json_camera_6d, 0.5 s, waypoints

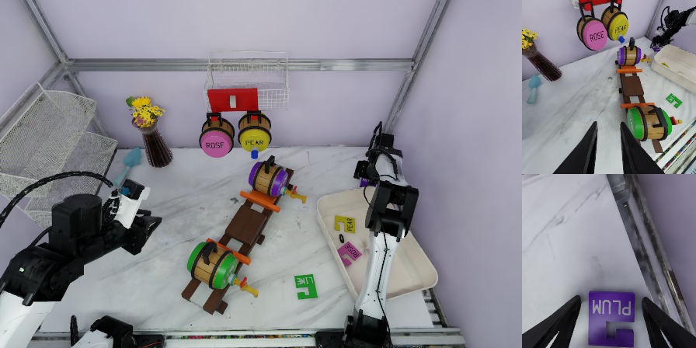R 424 19 1113, 15 30 94, 93 28 -24, 77. L -257 104 671, 41 -18 89, 87 38 -32, 29. Camera 884, 0 -64 -77
{"right": {"position": [0.424, 0.019, 1.113], "rotation": [0.338, -0.910, 0.238, 0.929, 0.283, -0.239], "gripper": 0.077}, "left": {"position": [-0.257, 0.104, 0.671], "rotation": [0.283, -0.906, -0.316, 0.866, 0.382, -0.321], "gripper": 0.029}}

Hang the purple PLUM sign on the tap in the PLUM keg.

{"right": {"position": [0.425, 0.019, 1.113], "rotation": [0.339, -0.910, 0.237, 0.929, 0.284, -0.239], "gripper": 0.035}, "left": {"position": [-0.257, 0.105, 0.671], "rotation": [0.283, -0.906, -0.315, 0.866, 0.382, -0.321], "gripper": 0.030}}
